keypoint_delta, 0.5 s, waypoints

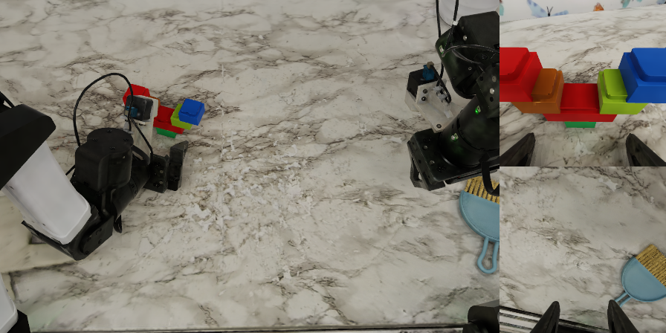R 248 570 336, -5 99 15, 95 0 30, 48. L -149 674 457, 27 43 86, 95 1 -30, 82. Camera 697, 0 86 52, 100 0 0

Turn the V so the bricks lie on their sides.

R500500500504500501496500498 L504507519506497498498498502
